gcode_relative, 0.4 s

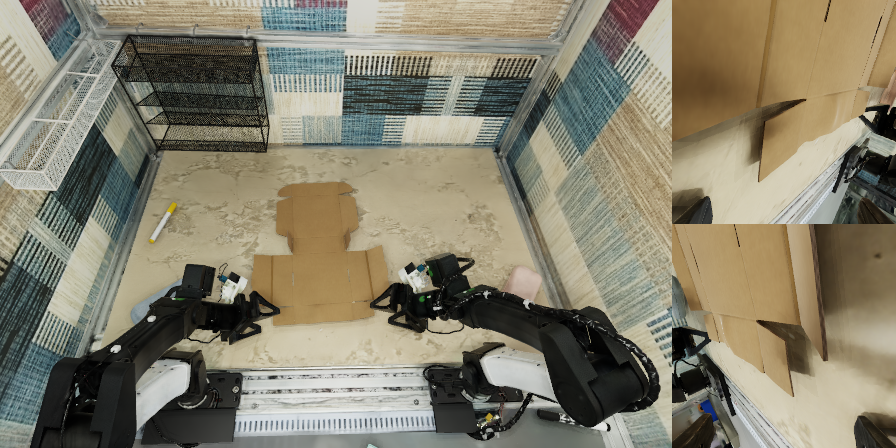R 159 -118 42, 9 77 -63, -18 -61 -77, 79. L 143 162 44, 14 -78 -62, 23 -58 78, 80. Camera -163 27 882, 57 -3 -82, -2 -100 3

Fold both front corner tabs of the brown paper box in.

T1 G91 G1 X-18.4 Y-8.3 Z-18.1 A-7.1 B5.8 C2.0 S79.8
T2 G91 G1 X-13.2 Y4.8 Z-19.1 A3.8 B5.4 C0.5 S80.3
